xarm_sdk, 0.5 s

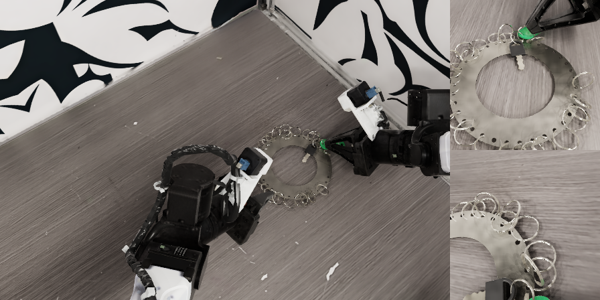R 371 -421 29, 75 35 -55, 22 -93 -30, 2. L 366 -238 64, 10 -88 -46, -99 -13 3, 31. Camera 136 -4 753, 41 -30 -86, -59 -81 0
right.set_servo_cartesian([371.5, -420.5, 28.5, -151.7, -50.9, -9.6])
right.set_gripper_position(18)
left.set_servo_cartesian([365.9, -238.4, 64.1, 175.8, -62.5, -78.7])
left.set_gripper_position(287)

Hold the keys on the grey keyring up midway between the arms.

right.set_servo_cartesian([385.8, -399.7, 31.2, -149.8, -50.8, -3.1])
right.set_gripper_position(0)
left.set_servo_cartesian([378.4, -227.5, 80.7, 177.6, -63.1, -80.8])
left.set_gripper_position(272)
